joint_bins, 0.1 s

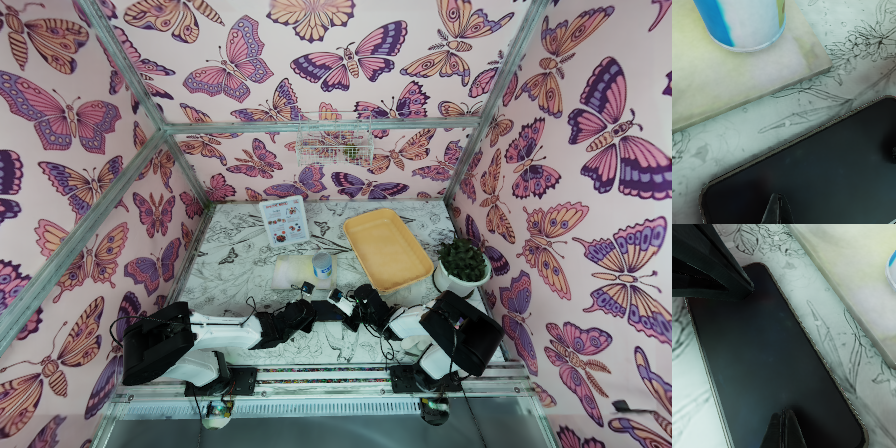R joints 43 86 17 28 -16 -14, 202 -45 24, 33 71 -62, 90 -43 -1, 0. L joints -62 85 28 6 -25 -28, 210 49 37, 63 -32 -70, -43 -90 2, 0. Camera -120 -51 891, 63 1 -77, -1 -100 -2

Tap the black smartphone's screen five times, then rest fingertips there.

128 128 128 128 128 128 0 128 128 128 124 129 128 0
